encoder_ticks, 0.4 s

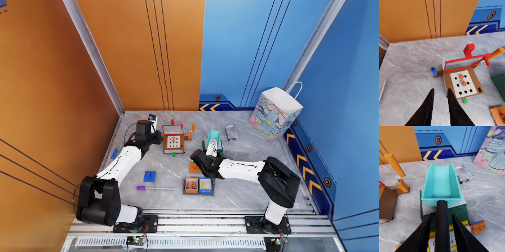R joints 55 104 59 -13 53 50, 338 -65 109, 84 -21 -51, -22 -97 3, 38. L joints -8 81 55 -12 1 0, 408 243 183, 77 -12 -62, -15 -99 0, 24. Camera -124 54 879, 64 1 -76, 1 -100 0
2669,3227,2720,1897,2648,2614,38,1952,2972,2670,1912,2058,2050,24

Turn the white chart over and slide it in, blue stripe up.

2718,3175,2730,1796,2666,2665,38,1952,2972,2670,1912,2058,2050,24
